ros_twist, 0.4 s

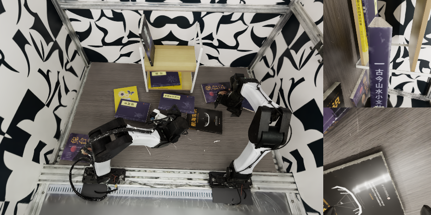R 348 -305 84, 3 7 -100, -48 -87 -8, 89. L 322 -28 139, 97 -10 -24, 24 -3 97, 9. Camera -125 38 904, 50 0 -86, 3 -100 2

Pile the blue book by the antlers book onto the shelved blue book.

right_twist: {linear: {x: -0.005, y: 0.005, z: -0.004}, angular: {x: 0.01, y: 0.02, z: 0.01}}
right_gripper: {position: 0.090}
left_twist: {linear: {x: 0.224, y: 0.032, z: -0.021}, angular: {x: 0.01, y: 0.07, z: 0.16}}
left_gripper: {position: 0.000}
